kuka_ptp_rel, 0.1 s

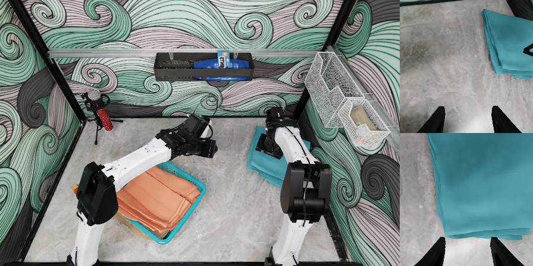R joints -3 109 91 -54 5 23, 431 -341 123, 30 -11 -95, -44 -90 -4, 55. L joints -44 121 110 -37 1 -24, 410 -94 179, 47 -47 -74, -42 -86 28, 56. Camera -125 -63 890, 65 0 -76, 0 -100 0

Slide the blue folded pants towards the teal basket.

R: PTP_REL {A1 -1.28, A2 1.82, A3 1.55, A4 0.44, A5 -0.17, A6 -1.32}
R: GRIP(55.9)
L: PTP_REL {A1 -0.26, A2 0.76, A3 0.45, A4 0.52, A5 -0.14, A6 -0.38}
L: GRIP(56.0)
